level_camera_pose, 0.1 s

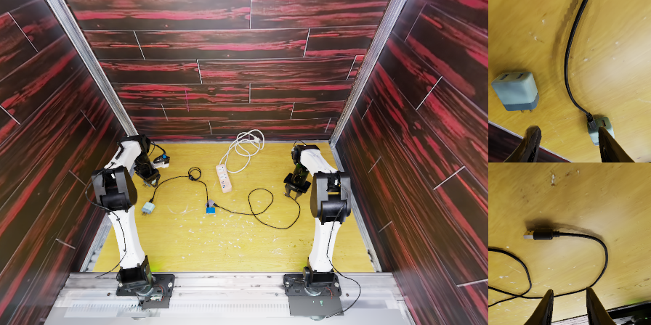R 208 814 466, -12 97 -21, 82 -2 -57, 33. L -447 815 545, -5 99 -11, 79 -2 -62, 57. Camera 891, -1 78 63, 100 1 0
R552703367488597479582498443033 L388704386495599489579498438057

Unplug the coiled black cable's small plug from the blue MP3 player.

R552698367488598484582500443033 L393698384494600494580501440057
